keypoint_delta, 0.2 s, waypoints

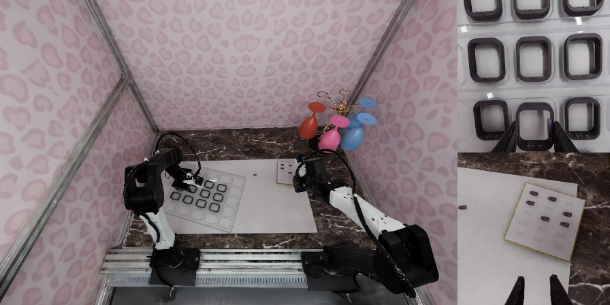R 274 779 422, -10 81 58, 98 0 18, 27. L -231 847 436, 32 94 -11, -34 1 -94, 37. Camera 887, -4 79 61, 100 5 0

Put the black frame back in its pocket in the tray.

R500500500496500499504500501 L500506500501499501498500492
